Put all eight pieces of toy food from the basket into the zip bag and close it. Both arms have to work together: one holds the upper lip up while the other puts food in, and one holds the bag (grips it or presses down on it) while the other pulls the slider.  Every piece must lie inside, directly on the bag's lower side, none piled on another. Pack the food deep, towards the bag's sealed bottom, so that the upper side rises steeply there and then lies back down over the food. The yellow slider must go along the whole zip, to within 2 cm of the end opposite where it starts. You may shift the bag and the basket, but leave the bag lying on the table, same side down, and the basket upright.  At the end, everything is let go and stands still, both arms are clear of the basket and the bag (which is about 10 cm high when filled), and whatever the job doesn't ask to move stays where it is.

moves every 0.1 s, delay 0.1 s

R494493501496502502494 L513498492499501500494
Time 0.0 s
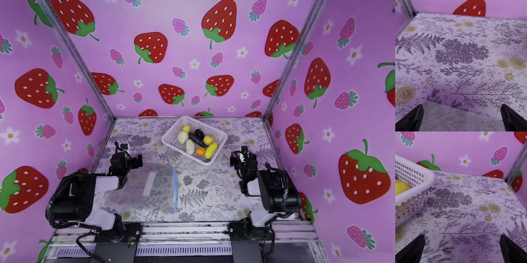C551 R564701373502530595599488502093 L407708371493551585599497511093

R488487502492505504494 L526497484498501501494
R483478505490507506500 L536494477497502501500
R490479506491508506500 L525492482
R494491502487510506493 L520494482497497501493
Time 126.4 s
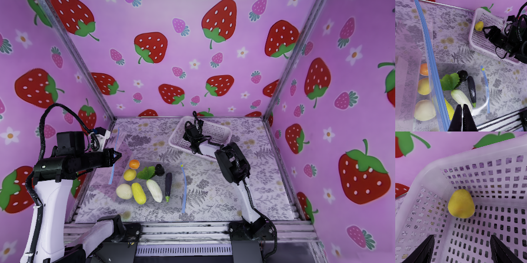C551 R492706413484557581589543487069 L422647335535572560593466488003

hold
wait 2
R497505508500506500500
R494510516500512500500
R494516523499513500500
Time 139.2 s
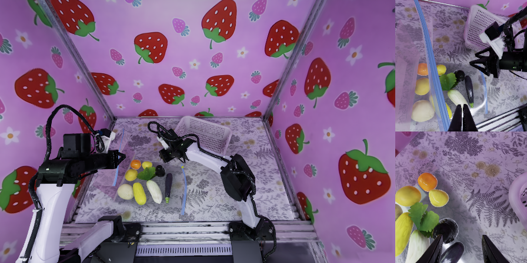C551 R461689362450580534574519565049 L431648332538572558592466481003

R535495500496515497495 L518515504501493503497
R537495500496515497495 L520517506501492504498
R546495500494518495500 L529523503501493506497
R536495500496514496500 L519518504500492504498
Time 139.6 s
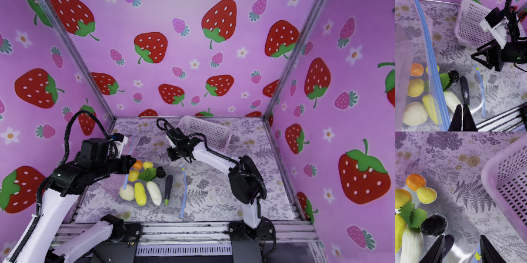C551 R471687363457582537582519554044 L441652330536572559593471479003

R536495500496515496494 L515524505500491506497
R539498498495515496494 L514530506500490509497
R547498498494517495500 L521538504500492512497
R537498499495514496500 L512531505500492510497
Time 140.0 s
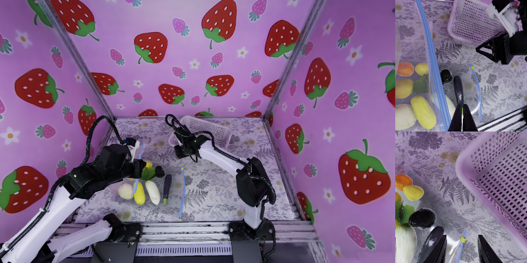C551 R482685364464585539589518542039 L450658329533573560594476477003

R538496499496514496495 L507533506501490511497
R540498497495514496495 L506533505502490513497
R548498496494516495500 L513537502503492515497
R539498497496513495500 L508527503503493512497
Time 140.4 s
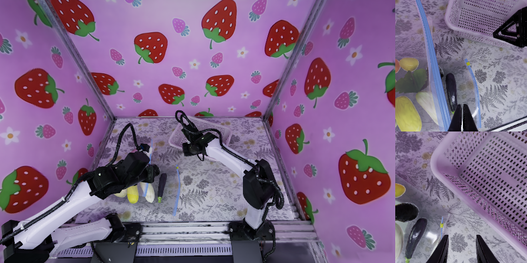C551 R493683365472587540594517529034 L457669328523577560597487479003

R539497497496512495500 L505527504504492512497
R540498496496511496500 L505526504505493513497
R547498495495512495500 L508534503506494516497
R540498496496510496500 L505528503505495514497
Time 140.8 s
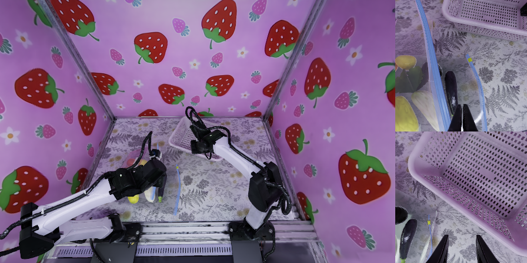C551 R503681366477588541597515520034 L461676328514578561598497481003

R523500495497506497500 L503529503505495515497
R509504493497503497500 L504530503506495516497
R504506493497502498500 L506533502506495518497
R503506494498502498500 L504538501506496520497
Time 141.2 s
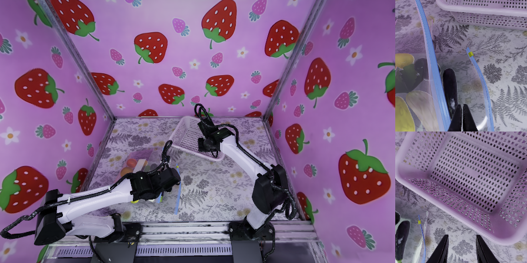C551 R511679367481589541598514514034 L466687328503578562598511482003

R503505495498501498500 L502538502507496521497
R502504495 L500531503507497518497
R501502497 L499532503508497520497
R500501498 L499531504508497520497
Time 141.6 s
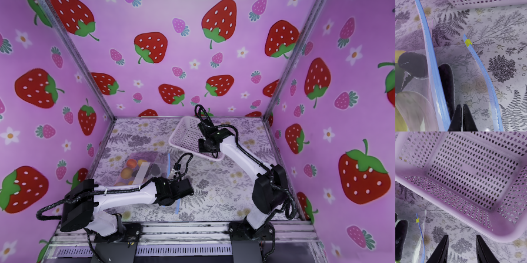C551 R511680366483590540598513512034 L469701327487576564594531483003

L498525504508498518497
L499526504508499519497
L501525505509499520497
L501522504508499518497
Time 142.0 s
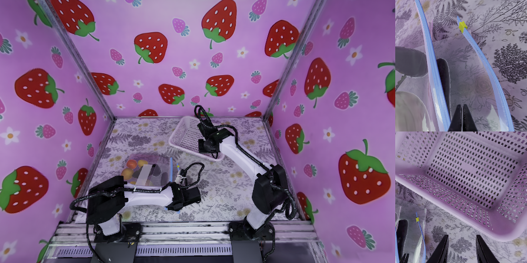C551 R511681365484590539598513512034 L471713327473569567587548486003

L497513502505500513497
L494504499501500508497
L495500498499500505497
L495500498499500505497
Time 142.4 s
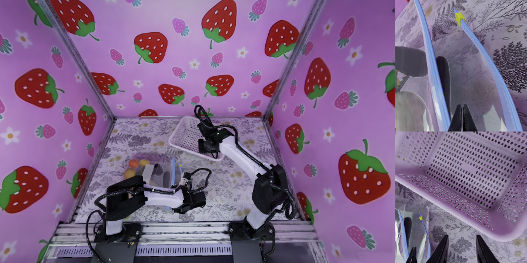C551 R511681365484590539598513512034 L471716328468563570583554489003

L494500498499500506523
L494500499499500506523
L494500499500501506517
L495499499501501505500
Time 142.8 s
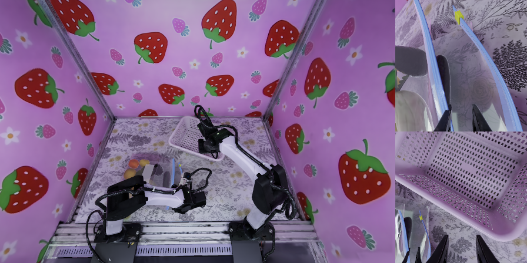C551 R511680365483590539598513512034 L471717327467564569582556488024

L501484499501501501500
L507470499501500498500
L512461500501500495500
L510463500501500494500
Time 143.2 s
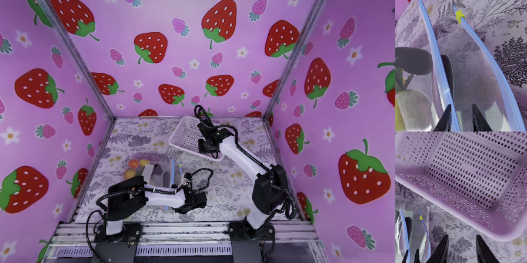C551 R511680365483590539598513512034 L473712327466564569581557487025

L504466499500500492500
L500471499499500492500
L500474499499500491500
L501476500500500491500
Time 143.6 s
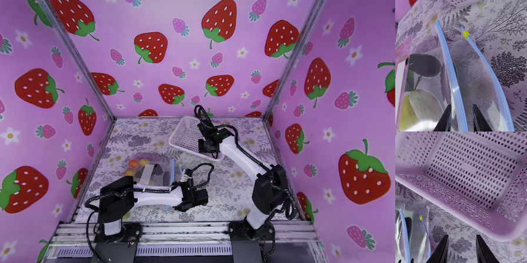C551 R511680365483590539598513512034 L474705327470566569584552487025

L501480501500500493500
L501482501500500494500
L501483502500500494500
L502482502500500493500
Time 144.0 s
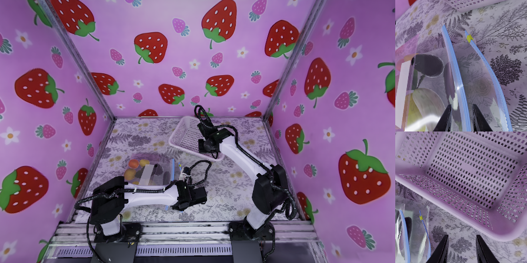C551 R511680365483590539598513512034 L474701326473568568587548487025

L503481502500500492500
L503483503500501493500
L503486503500501495500
L502489503501500496500
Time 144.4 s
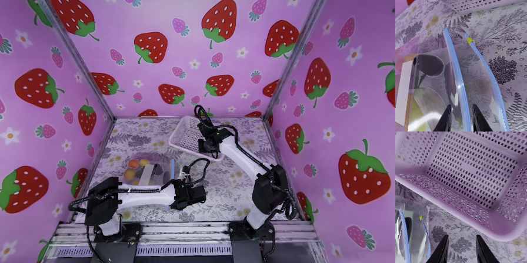C551 R511680365483590539598513512034 L474698326476569568589544486025

L502491504501500496500
L502491504501500496500
L502491504501500496500
L502492503501500496500
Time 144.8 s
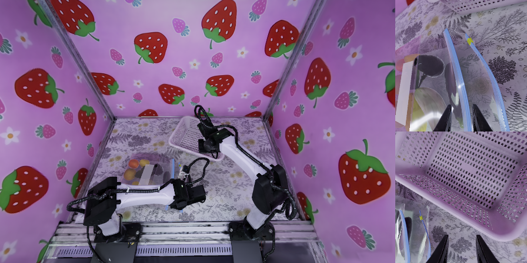C551 R511680365483590539598513512034 L474697326476570568589544486025

L502494502501500497500
L503497502
L502499501
hold
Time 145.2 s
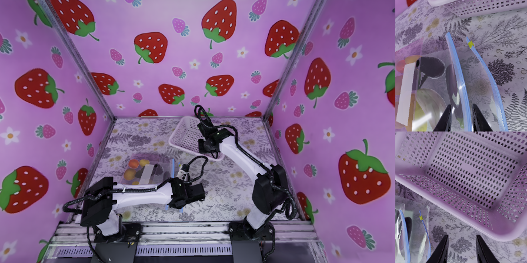C551 R511680365483590539598513512034 L474695326478570568590542486025

hold
hold
hold
L488493503498503495490
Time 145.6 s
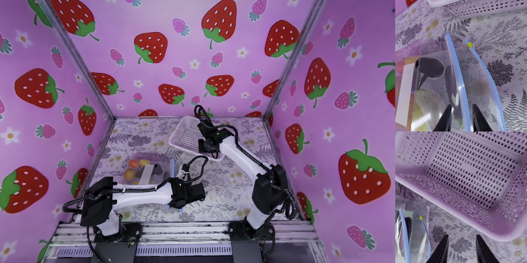C551 R511680365483590539598513512034 L475695326478570568590541486025

L477485506496505491490
L471482506495506490494
L470483506494508489493
L471491505492511490493
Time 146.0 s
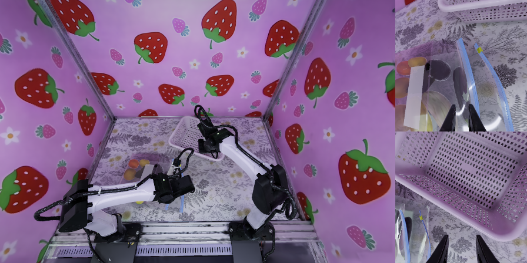C551 R511680365483590539598513512034 L466687329489573567594528484012

L474498503492511493500
L474504504492512492500
L474511505492514491500
L474516505492513491500
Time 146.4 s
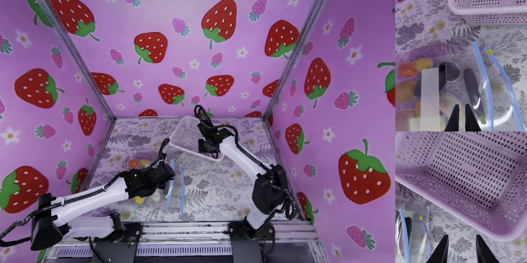C551 R511680365483590539598513512034 L453685332501578562596517477008

R494504497 L476519506493514490491
R487508495 L482522506494515489491
R483511494 L483527506495515490500
R479513494 L492529505497514491500
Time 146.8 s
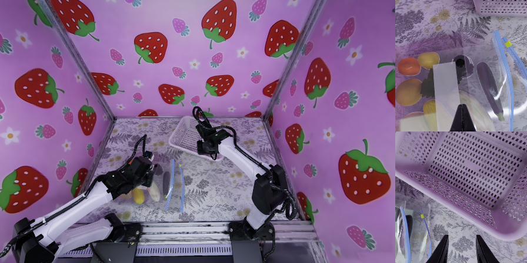C551 R508682363482591538598513515034 L439690334510582556596506474000

R477516496 L502530505499514492500
R474520495501503500500 L510528504500512494500
R473524496500503500500 L512524504502510495500
R473528497500504499500 L513518506503507496500
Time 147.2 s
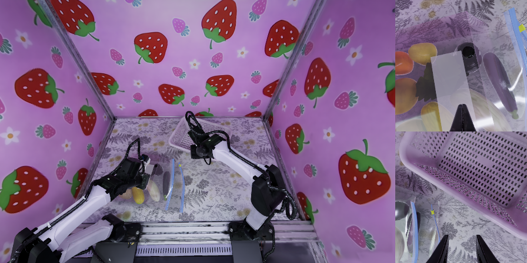C551 R499685359480590539598514517034 L437699334517584552594502466000

R473528497500504499500 L510516506503505496500
R473527497500504499500 L509511506502503497500
R473527497500504499500 L507508504502502497500
R476525498500504498500 L506508502
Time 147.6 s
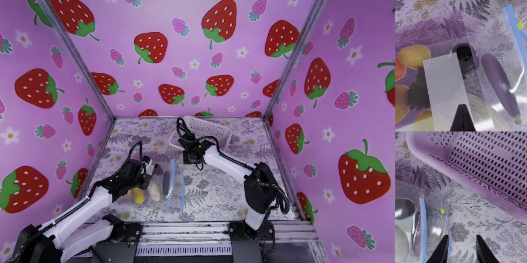C551 R490691355480590538597515517034 L438701335520582553593501464000

R479524498500504498500 L505508501
R482519500501504499500 L505508500
R488513504502504499500 L505508500
R490511505502504499500 L504508499
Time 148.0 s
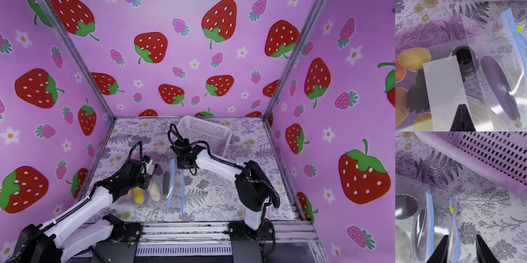C551 R484696352480590538598514517034 L439701336521581555593500463000

R492511506501503499500 L502508497
R491512505501503499500 L500507496497501500500
R491511504 L499507495497501501500
R490510504 L499507494496501501500
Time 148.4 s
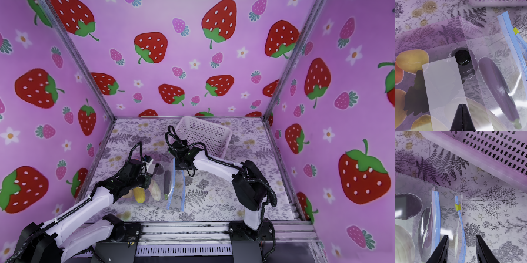C551 R482698351481590538598514516034 L440701337523580556593499463000

R490510504 L499506494497501501500
R490511505 L498505495497500501500
R492508506 L498505495497500501500
R494505507 L498505495497500501500
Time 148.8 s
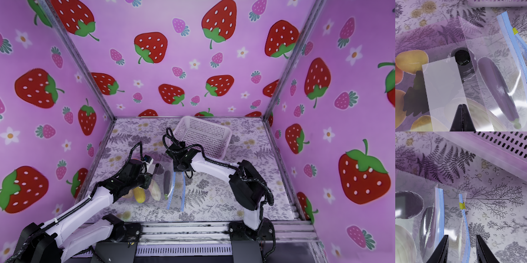C551 R480700350481591538598514516034 L440701337523579556593499462000

R496503508 L498505495497500501500
R496502509 L498505495497500501500
R496502508 L498505495
R497502507 L498504496
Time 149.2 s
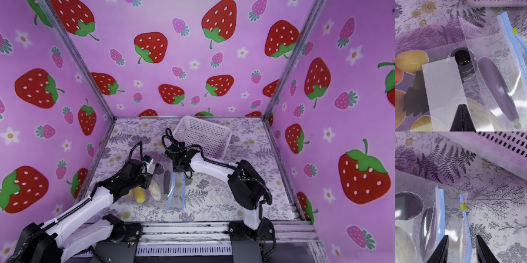C551 R479700351481590538598514515034 L440701337523579556593499462000

R499502504 L499504496
R500501502 L499504496
L499504496
L498504496
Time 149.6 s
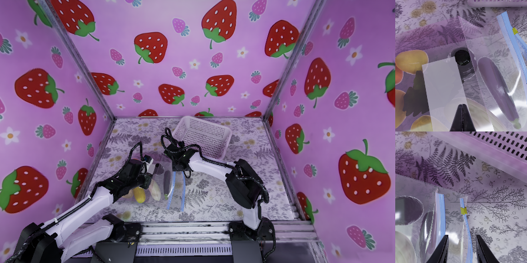C551 R479701352482590540598513514034 L440701337524579556593499462000

L498504496
L499503496
L499503496
L498503497
L498503497
R499510506 L498505496
R498520513 L499507496
R497527516 L499509496
R497529517499500500500 L498511496
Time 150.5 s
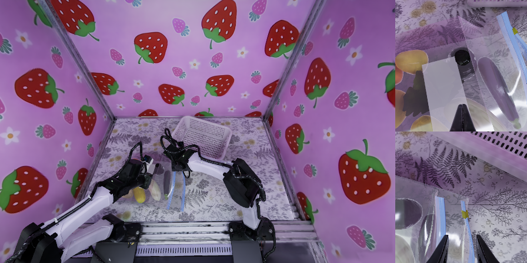C551 R478706354483590540598513513034 L440701337524579556593499462000

R496526515 L498510497
R494524513 L498510497
R494515509 L498510497498500502500
R495507505 L497510497498500502500
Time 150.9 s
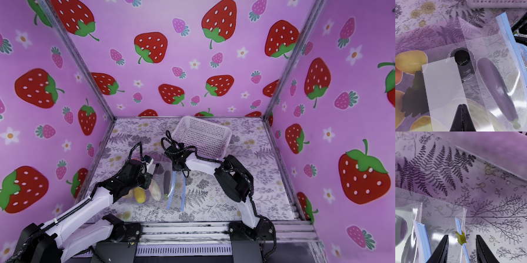C551 R477714358485591539599512511034 L440701337524579556593499462000

R497499503 L497510497498500502500
R498497501 L497510497497500502500
R499498500499498501466 L497510496497500502500
R499498500499498501466 L497510496497500502500
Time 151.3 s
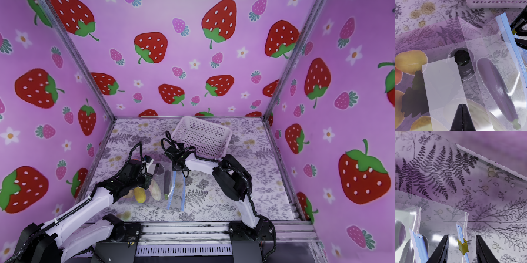C551 R476714359484590540599512512014 L441701337525579557592498462000

R500498500499498501486 L497510496497500502500
R500498500499498501486 L497511496497500502500
R500499500499499501486 L497510496497500503500
R500499492 L496510496497499503500
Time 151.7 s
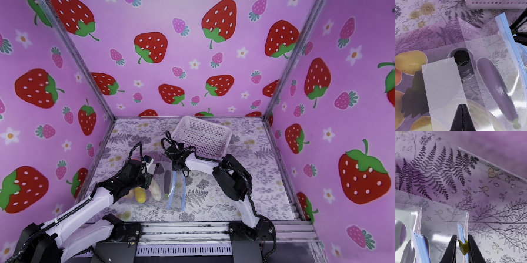C551 R477714359484590540598512512014 L441701337525578557592498462000

R501499484 L496510496497499503500
R502499473 L495510496497499503500
R505499463 L495510496497499503500
R505499455 L495511496497499503500
R505499454 L495510496497499503500
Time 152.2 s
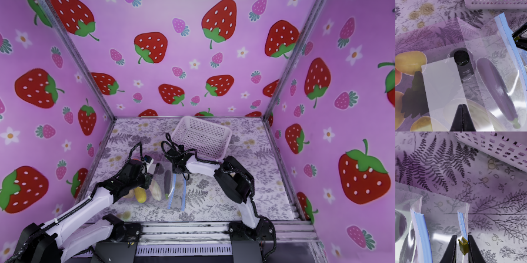C551 R477714353483590540598513512014 L441701337526578557592498461000

R505499453 L495510496497499503500
R505499453 L495510496497499503500
R505499452 L495510496497499503500
R504499452 L495510496497499503500
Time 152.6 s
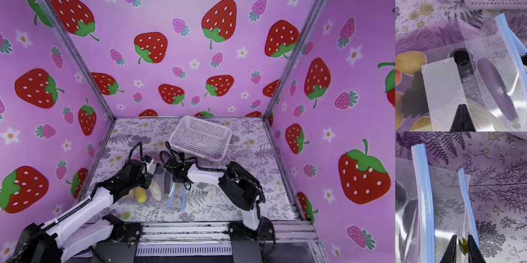C551 R479714342483590540598513512014 L441701337526578557592498461000

R504499452 L495510496497499503500
R504499452 L495510496497499503500
R504499452 L495510496497499503500
R504499452 L495510496497499503500
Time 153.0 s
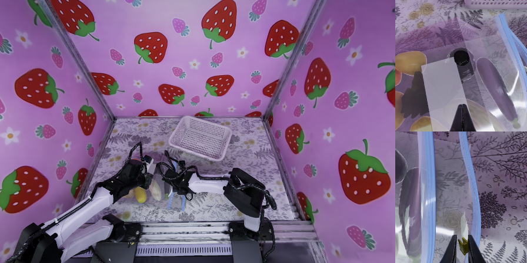C551 R480714330484590540599512512014 L441701337526578557592498461000

R503499452 L495510496497499503500
R503498452 L495510496497499503500
R503498453 L495510496497499503500
R503498457 L495510496497499503500
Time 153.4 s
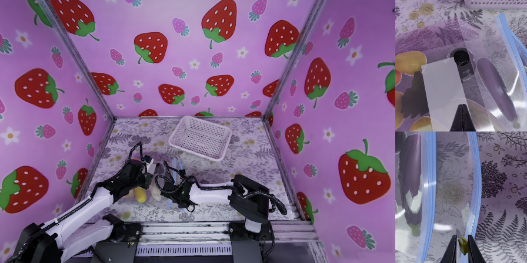C551 R481714316485591540599511512014 L441701337526578557592498461000

R501498466 L495510496497499503500
R501498471 L495510496497499503500
R500498474 L495510496497499503500
R500498476 L495510496497499503500
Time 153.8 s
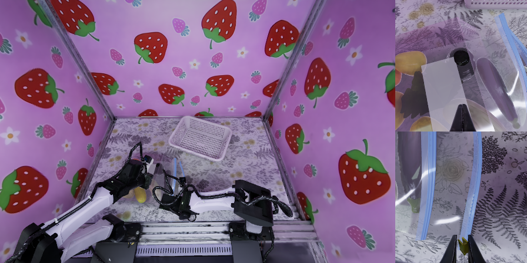C551 R482714308486591540599511512014 L441701337526578557592498461000

R500498479 L495510496497499503500
R499498484 L495510496497499503500
R499498486 L495510496497499503500
R499498486 L495510496497499503500
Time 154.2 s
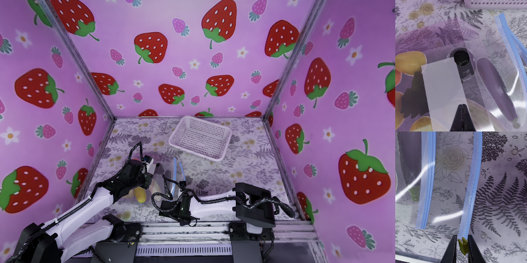C551 R483714304486591539599510512014 L441701337526578557592498461000

R499498484 L495510496497499503500
R499498483 L495510496497499503500
R499498482 L495510496497499504500
R499498483500498502490 L494510496497499504500
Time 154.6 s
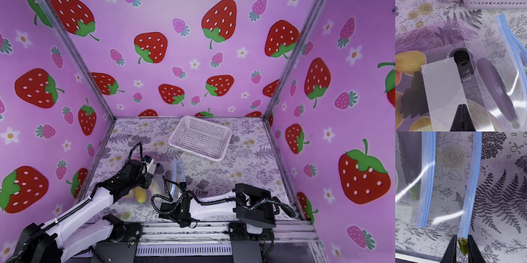C551 R483714304486590540599511510014 L441701337526578556592497461000

R499498484499497502490 L494510497497498504500
R499498485499497502490 L493510498498498504500
R499498485499497502490 L493510498498498504500
R499498485499497502490 L492510498498498504500
R499498485499497502490 L493510497498498504500
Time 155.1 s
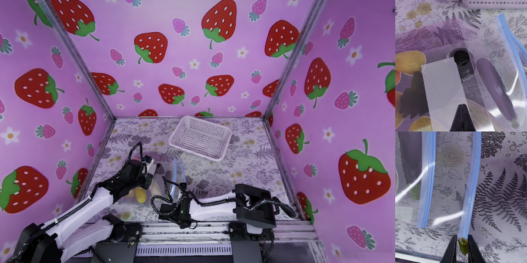C551 R483714303486590541599511509014 L442701336527578556592496460000

R499498486499497502490 L493510498498498505500
R499498489499496501490 L492510499498498505500
R499498490499496501490 L491510499498497505500
R499498490499496501490 L491510500498497505500
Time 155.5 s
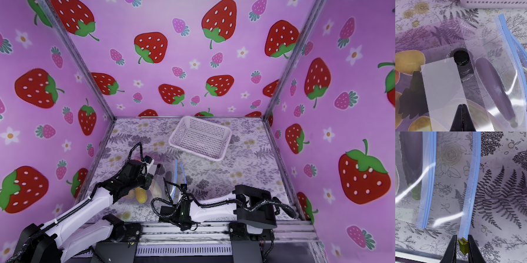C551 R483714302486590542599512508014 L442701336529579555591495460000

R499498491499496501490 L491510499498497506500
R498498491498495501490 L491510499499497506500
R498498491498495501490 L491510500499497506500
R498498491498495501490 L490510500499497506500
R498498491498496500490 L489510500499496506500
R497498492498496500490 L489510500499496506500
R497498492498496500490 L489510500499496506500
R497498492498496500490 L489510501499496506500
R497498492498496500490 L489510501499496506500
R497498492498496500490 L489510501499496506500
R497498492498496500490 L489510501499496506500
R497498492498496500490 L489510501499496506500
R497498492498496500490 L489510501499496506500
R497498492498496500490 L489510501499496506500
R497498493498496500490 L489510501499496506500
R497498493498496500520 L489510501499496506500
R496498493498496500520 L489510501499496506500
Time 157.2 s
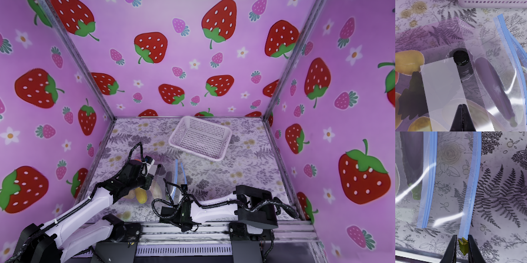C551 R484714301485590542599512509016 L443701336530579554591494459000

R497498493498497501517 L489510501499496506500
R503500509501503499500 L489510501499496506500
R508482518503506498500 L489488501499496506500
R510462516504506498500 L489467500499496506500
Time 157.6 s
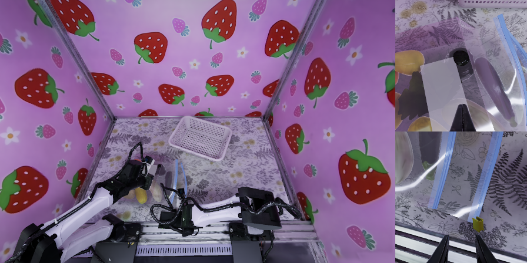C551 R481713296480591536598515516033 L443701335529579554591495459000

R516445512503504498500 L489446498499496506500
R524438511503503498500 L493427502503497503500
R527461510503503495500 L498430513510497499500
R540473512503503492500 L501424513514497497500
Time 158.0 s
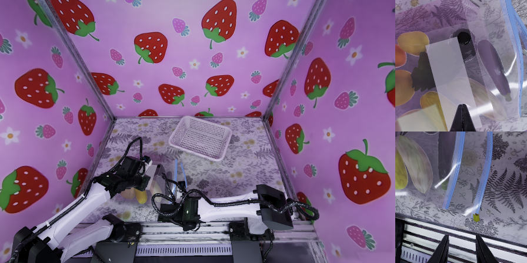C551 R482694298475590537597521515033 L439692329521588542592497460000

R549479514503503491500 L500422507514497497500
R541484513503503492500 L502429512516497496500
R546480514503502493500 L502421511518496495500
R551482514502501492500 L500420505516496495500
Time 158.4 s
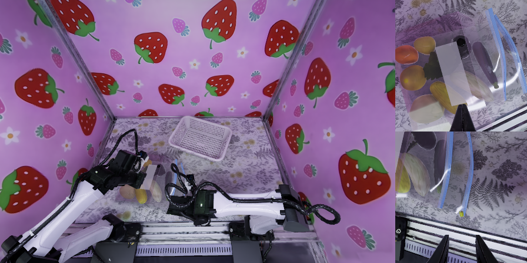C551 R492685301476589538597520514033 L438680325520589540591498460000

R542489513502502492500 L502429509516496495500
R537492509501502493500 L502444516517496494500
R529500506501501491500 L501465518515495495500
R525501506500501492500 L503469520515496495500
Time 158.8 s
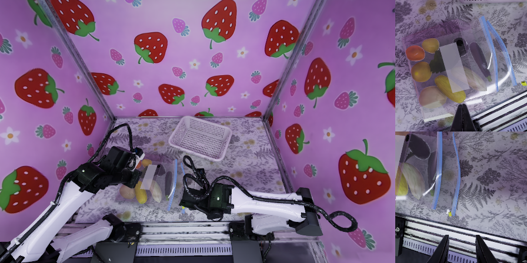C551 R502679304477589539597518514033 L437670322520590539591498459000

R523499506501501493500 L505467524517496494500
R520499505501502495500 L506466525518496493500
R517499505501502495500 L507466525518497493500
R515500505500502495500 L508471522516498493500
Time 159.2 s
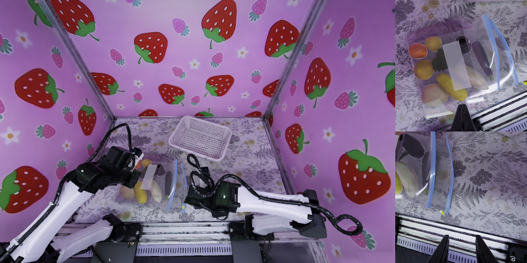C551 R506677304479590539597517515033 L436667323519588544592500461000

R515499506500502495500 L507479518512499494500
R514498505501502496500 L507488513508499496500
R512497505501502497500 L506493509505500497500
R508498504501502497500 L504495506503500498500
